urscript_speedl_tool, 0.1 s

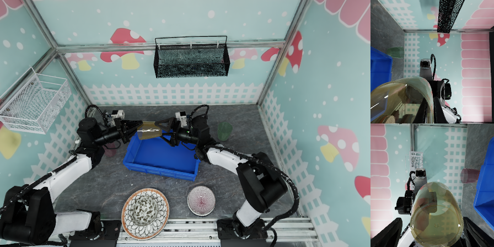R -113 605 460, -96 4 29, 5 100 2, 80. L -195 578 470, 88 2 48, 3 -100 -1, 6. Camera 880, -1 77 63, 100 1 0

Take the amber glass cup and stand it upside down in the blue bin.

speedl(in_tool([0.000, 0.000, 0.000, 0.01, -0.01, -0.02]), a=5) # right
rq_move(38) # right
speedl(in_tool([0.000, 0.000, 0.000, 0.00, 0.00, 0.00]), a=5) # left
rq_move(255) # left
